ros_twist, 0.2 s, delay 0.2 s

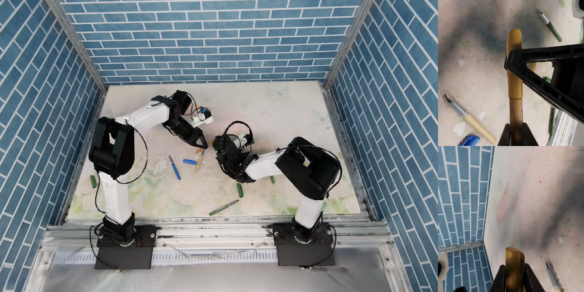R 347 -23 100, 86 26 -43, -37 -26 -89, 16. L 318 36 107, -21 -63 -75, -63 -49 60, 10. Camera -182 -33 898, 53 1 -85, -1 -100 -2

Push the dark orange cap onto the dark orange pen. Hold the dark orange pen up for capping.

right_twist: {linear: {x: -0.007, y: 0.011, z: -0.002}, angular: {x: 0.00, y: 0.00, z: 0.02}}
right_gripper: {position: 0.000}
left_twist: {linear: {x: 0.007, y: -0.003, z: 0.001}, angular: {x: -0.01, y: -0.03, z: -0.01}}
left_gripper: {position: 0.042}
